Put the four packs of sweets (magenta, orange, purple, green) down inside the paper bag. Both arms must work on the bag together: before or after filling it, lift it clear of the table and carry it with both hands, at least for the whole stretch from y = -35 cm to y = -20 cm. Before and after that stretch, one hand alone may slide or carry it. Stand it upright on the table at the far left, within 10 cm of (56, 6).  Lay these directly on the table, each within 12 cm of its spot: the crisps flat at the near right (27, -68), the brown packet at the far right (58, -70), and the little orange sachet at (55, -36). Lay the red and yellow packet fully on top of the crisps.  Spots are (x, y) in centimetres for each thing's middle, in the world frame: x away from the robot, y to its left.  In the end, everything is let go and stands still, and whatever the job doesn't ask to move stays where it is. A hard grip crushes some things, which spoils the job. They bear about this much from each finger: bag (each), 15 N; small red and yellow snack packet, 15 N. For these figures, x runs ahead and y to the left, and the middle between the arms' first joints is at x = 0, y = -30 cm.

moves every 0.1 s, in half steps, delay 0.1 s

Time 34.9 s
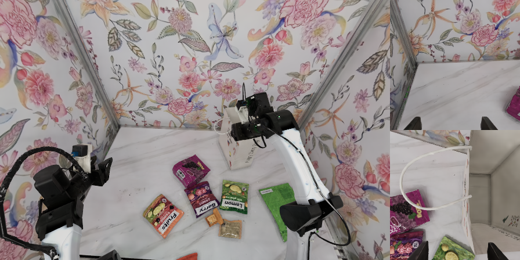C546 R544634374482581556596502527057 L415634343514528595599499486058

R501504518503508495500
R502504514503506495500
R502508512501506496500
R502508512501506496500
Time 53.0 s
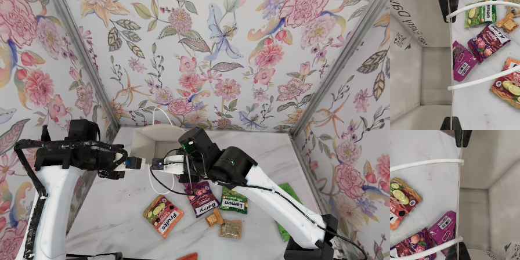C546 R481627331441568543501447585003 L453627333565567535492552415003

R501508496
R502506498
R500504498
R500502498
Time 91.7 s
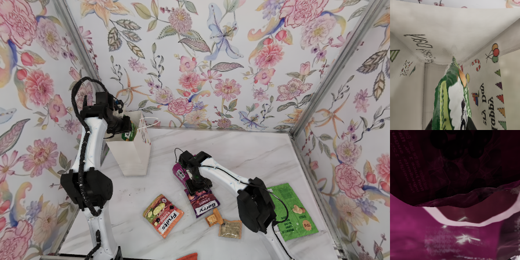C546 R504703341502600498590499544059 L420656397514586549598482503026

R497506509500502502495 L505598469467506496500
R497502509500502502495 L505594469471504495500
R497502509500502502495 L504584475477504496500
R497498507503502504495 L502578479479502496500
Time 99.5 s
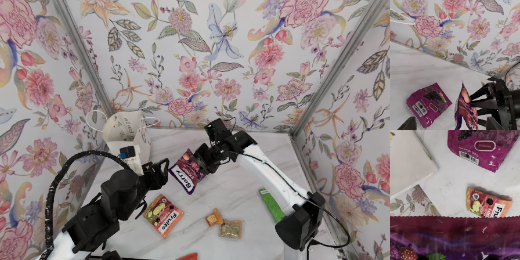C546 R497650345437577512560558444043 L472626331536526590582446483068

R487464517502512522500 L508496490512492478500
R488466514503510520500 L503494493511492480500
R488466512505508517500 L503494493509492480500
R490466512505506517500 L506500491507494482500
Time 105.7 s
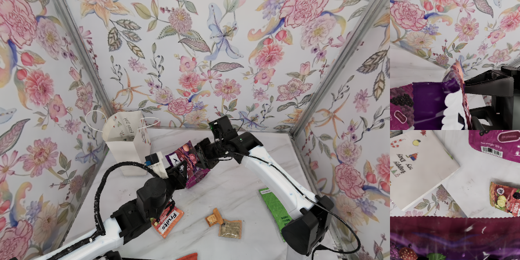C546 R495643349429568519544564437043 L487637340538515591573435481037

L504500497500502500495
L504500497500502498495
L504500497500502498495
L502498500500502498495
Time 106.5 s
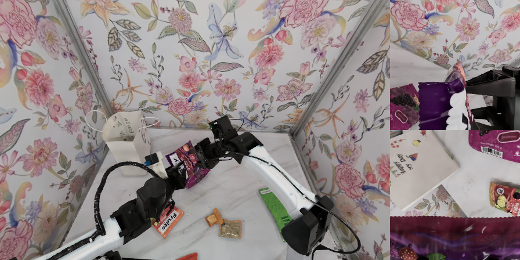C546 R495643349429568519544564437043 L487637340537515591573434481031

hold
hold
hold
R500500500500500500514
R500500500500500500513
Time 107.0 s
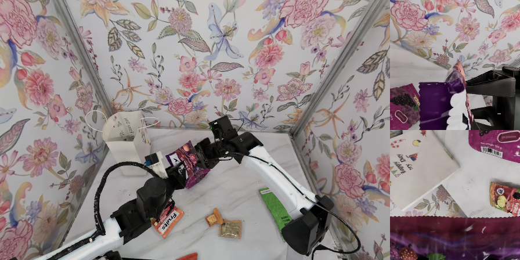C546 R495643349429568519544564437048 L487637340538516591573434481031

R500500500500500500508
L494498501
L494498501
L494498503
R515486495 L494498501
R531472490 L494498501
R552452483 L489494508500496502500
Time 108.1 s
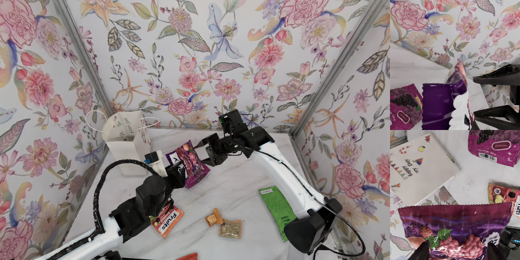C546 R504635349429568522543565438060 L486636341537518591575437481031

R526480441517464483507 L454462539493494518500
R513498439519458478500 L451464543492496522500
R498514441522456476500 L449472546486496527500
R487532448522454474500 L447480546483498529500
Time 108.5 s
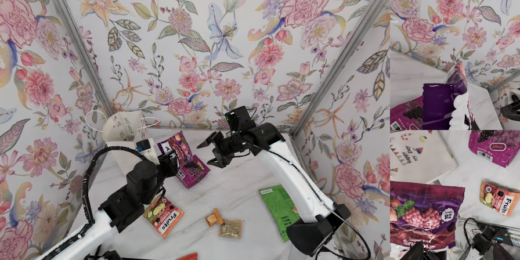C546 R506632344431570518557567453067 L476627349531521593581442487031

R488532457514466477500 L466496528486502523500
R484542466514468477500 L464498527484502523500
R481554473516468475500 L459494530482502526500
R482552479512474478500 L461490531487500521500
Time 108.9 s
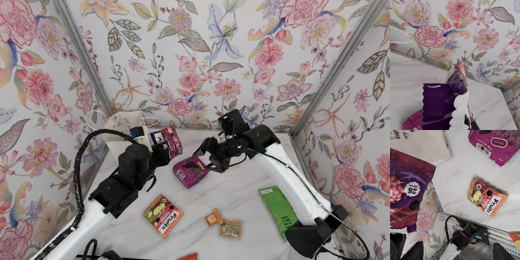C546 R502635338434574513569566472067 L470623354527531591587451491031

R473562476512470476500 L453482533489500520500
R471572477512470474500 L451484531486500523500
R476568480510474476500 L457486532487500519500
R470574479512472474500 L453484533487500521500
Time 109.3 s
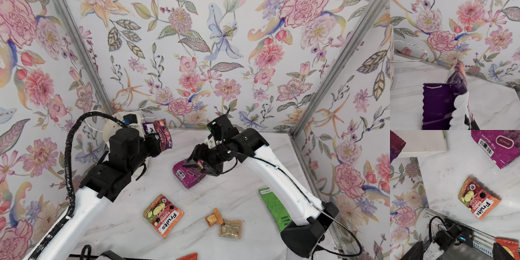C546 R496641335439579509578561488067 L461617360520536591591459496031

R466574482516470475500 L449488531483502521500
R471566485514474477500 L455490530485500519500
R466572482514472477500 L449488531487500519500
R464578482518470474500 L446492530485502521500
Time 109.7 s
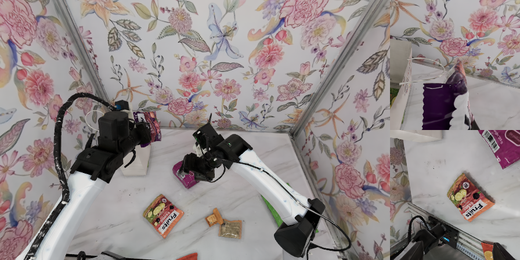C546 R490649332445583507584555503067 L453613365516542589595468498031

R471570487515474479500 L452494529487500519500
R466578482516472477500 L449494531487500519500
R466580482518470474500 L446496530485502519500
R473570486517474479500 L452498527487502517500
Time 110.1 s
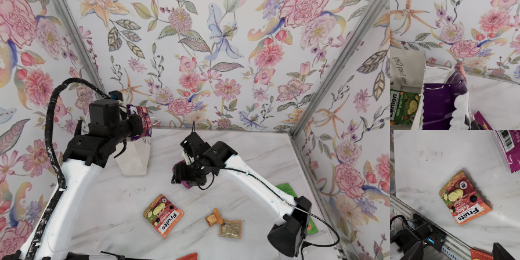C546 R484657329451587507586546520067 L444609370511547588597476500031

R468576481516470477500 L446500530487500517500
R468580481518468476500 L448506528485502519500
R477568486517474479500 L456506526486502515500
R472574481518472476500 L448510526487500517500
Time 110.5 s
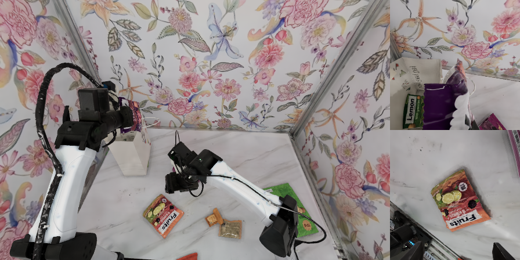C546 R477666325457590506585537538067 L435606376505550586599485503031

R470578479520468474500 L448514526485502517500
R481568485516476477500 L459514521488502512500
R479570483518472476500 L457520522488500512500
R481558487520472478500 L465526518486502511500
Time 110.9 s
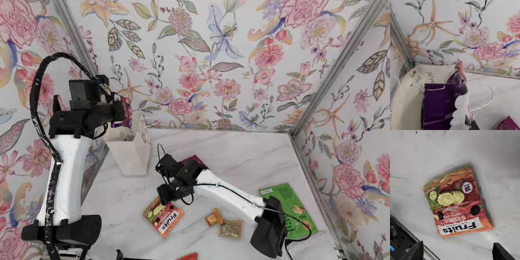C546 R472676322464593508581527552067 L428605379501554584600493503031

R484550491519476482500 L467520520488502510500
R483550487517474481500 L469520520489500508500
R488544490517476483500 L476526514489500506500
R492540491515478483500 L480524512491500506500
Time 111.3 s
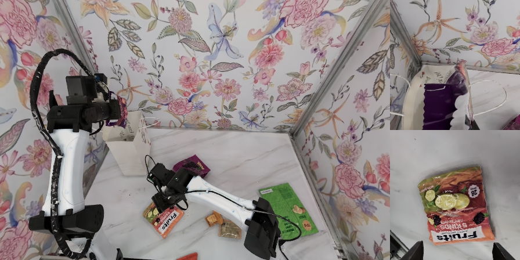C546 R468682319469595511575517564067 L423606381499557582600498503031

R493534493516482485500 L482522511492500503500
R497528496512486488500 L484518511494500503500
R499526496510488486500 L488516510
R501526496510486486500 L492514510
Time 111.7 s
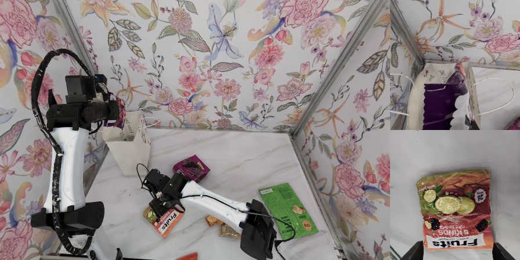C546 R466685318472595514570510571067 L421607382497558581600501503031

R501528494512484486500 L494514509
R500528490511484484500 L494514509
R501526492510486486500 L494514509
R503526495508490486500 L495512509
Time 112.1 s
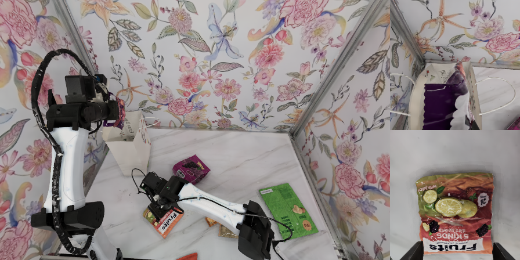C546 R465687317474595517564504577067 L421608382497559581600501502031

R508520499504494489500 L497510509
R508514501503498491500 L499504504
R508510499503500493500
R508510499503500493500 L500494498
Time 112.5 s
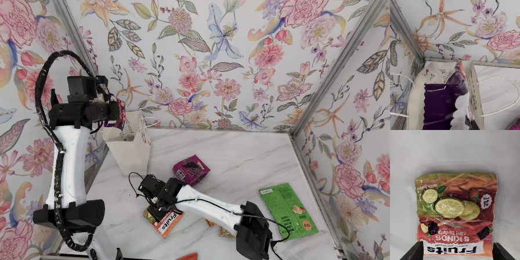C546 R465688317475595517563502578067 L421610383498560580600501503031

R508512499501500494500 L500494498
R508512497501500494500 L502494498
R507512495 L502494498
R507510495 L502496498
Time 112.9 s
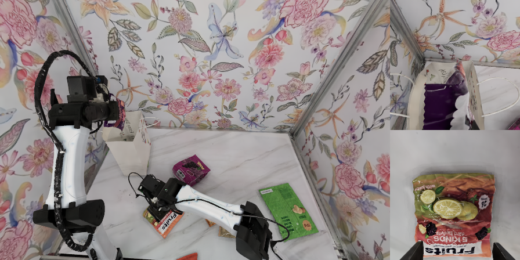C546 R465688318476595519563500578067 L421609383497560580600501503031

R507508495
R508508497
R508508497
R508508497
R506506499
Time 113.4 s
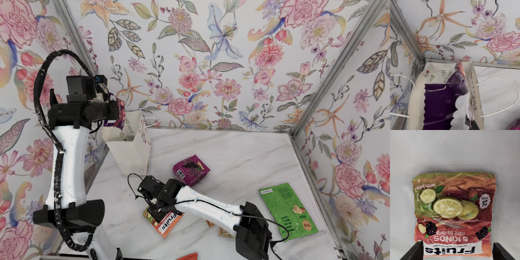C546 R465688317477596519562500578067 L421609383497560580600501503031

R504504499
hold
hold
L500496498
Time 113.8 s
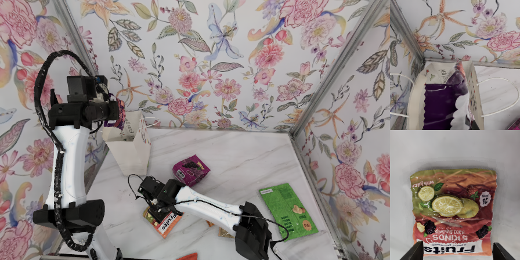C546 R466689317478596518562500578067 L421610383498560580600500503031

L500494498
L500494498
R485512509 L501524504491500497500
R470524515 L500554512481500497500
R457530522 L499578516475500496500
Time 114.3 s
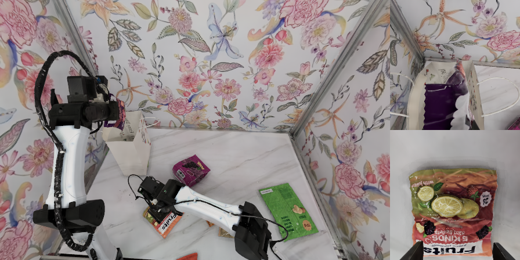C546 R465692318479596518562499578067 L421610383498561579600500503031

R455526522 L500600533470500491500
R457516522 L500616547469502485500
R461510519501498506500 L499618553468502481500
R468510514501498506500 L497618543468502479500
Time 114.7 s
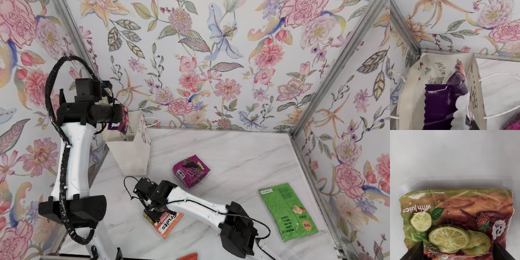C546 R458699321480596518562499578067 L421622388501569572600496502031

R479514510 L498614533470502477500
R487514504 L500602522472502479500
R485514507501498506500 L503604518472504481500
R483518507501498508500 L503616516468506481500
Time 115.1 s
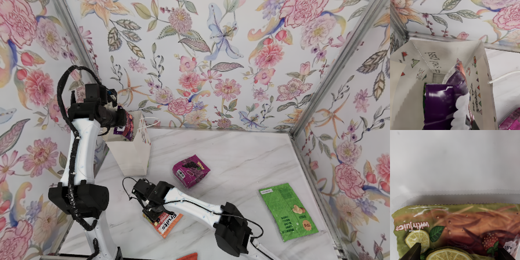C546 R457702321480597517562499578067 L421635392508576564599488503031

R485524505501498506500 L502626514465506484500
R485518505501498506495 L500630512463506488500
R483506505501498508495 L499630508460506491500
R487498504501498506495 L501626504460506493500
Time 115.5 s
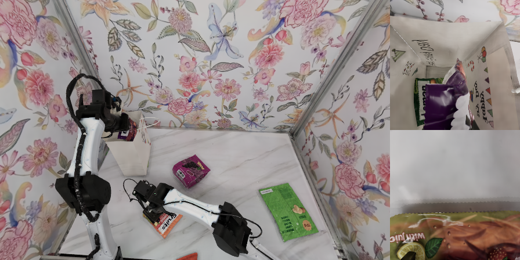C546 R457706322480596517562499578063 L421650395513584553598483503031

R489498504501498506495 L501612492462508494500
R489496504501498506495 L500592480467508496500
R491496504501498506495 L499570474473508497500
R490496502501500504495 L499564474475506496500
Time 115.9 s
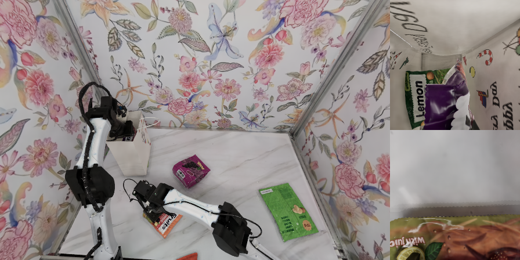C546 R456706322479596518562499579057 L421661395515589542598482504031

R494496501501500504495 L500568478477506498500
R494494501500500502495 L498568480479504498500
R496496501500500502495 L499564484483504497500
R498496500500500502495 L499552492489504498500
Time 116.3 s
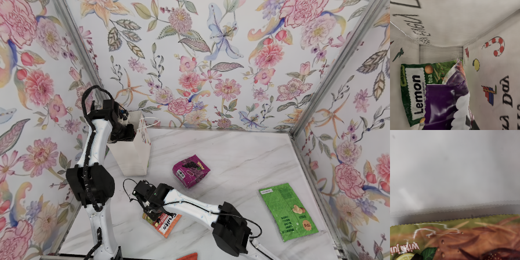C546 R456706322479596518562499579052 L421668393515592536598482504031

R498496500500500502495 L497540496494504499500
R498496500500500502495 L497530496
R498496500500500500508 L497522494
L497514492
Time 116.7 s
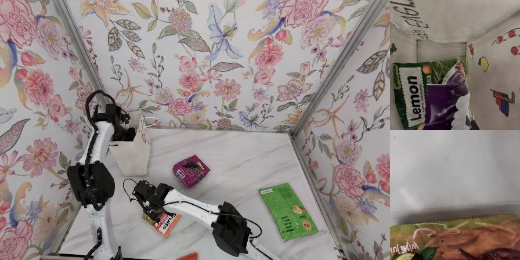C546 R456706322478596518562499579052 L421673393516593534598482504031

L496506491
L496504491
L496502489
L496502489
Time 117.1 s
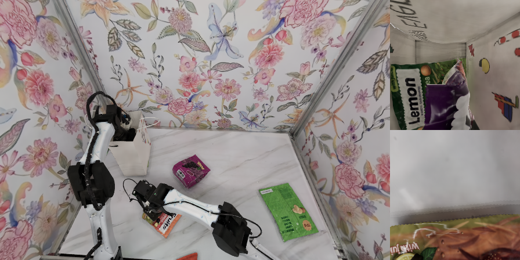C546 R455706322478596518562499579052 L421674394516592535598481504031

L496502489
L496502489
L496502489
L496502491
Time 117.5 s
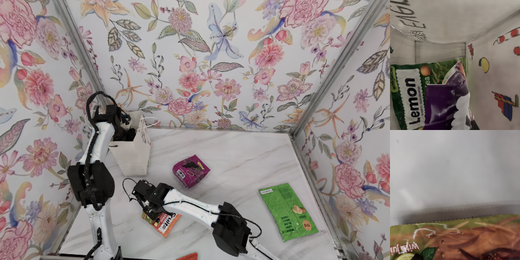C546 R455705322478596518562499579052 L421674393517592535598481503031

L496502491
L499504492
L499504494
L499504496
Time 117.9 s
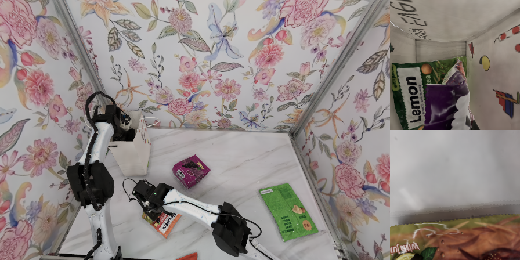C546 R455706322478596518562499579052 L421674393517593534598481502031

L499502496
hold
hold
hold
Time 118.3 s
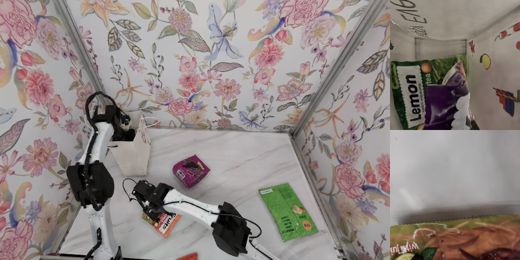C546 R455706322478596518562499579052 L421674392517593533598481503031

R500496500
R500494500
R500490500
R500488500
R500490500
R502496498
R504502497
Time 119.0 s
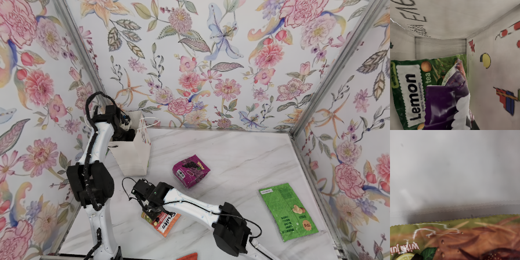C546 R455704323477596518562499579052 L421674392517593533598481503031

R504504497
R504504497
R504504497
R504504499
